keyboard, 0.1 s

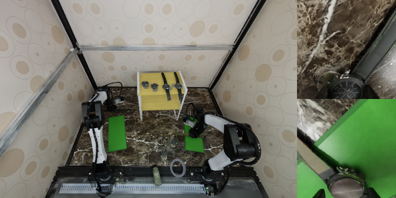R 340 846 368, 0 100 -1, 75 0 66, 50. L -289 856 593, 13 98 15, 55 6 -83, 44. Camera 876, 1 77 64, 100 -1 0

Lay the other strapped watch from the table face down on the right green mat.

R> r5 x1 L> r8 x5
